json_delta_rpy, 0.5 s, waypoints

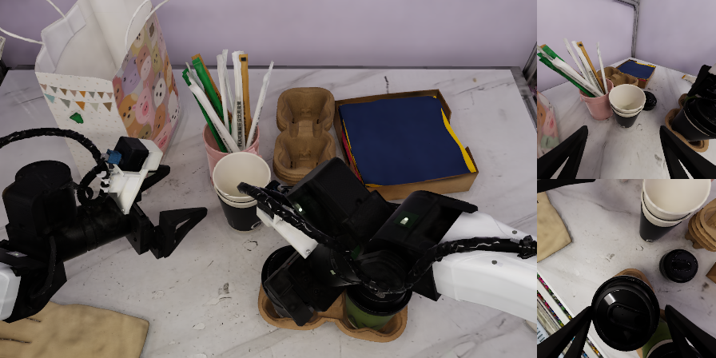R 201 -63 129, 32 39 -86, 76 -65 -1, 93. L 304 104 158, 61 -75 -25, -77 -63 3, 88. Camera -104 -30 722, 61 2 -79, 2 -100 -1

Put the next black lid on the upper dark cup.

{"right": {"position": {"x": -1.8, "y": -13.3, "z": 37.6}, "rotation": {"roll": 3.5, "pitch": -3.5, "yaw": -2.1}, "grip": 1.00}, "left": {"position": {"x": 32.3, "y": -6.6, "z": 37.0}, "rotation": {"roll": -4.4, "pitch": 6.1, "yaw": 20.5}, "grip": 0.82}}
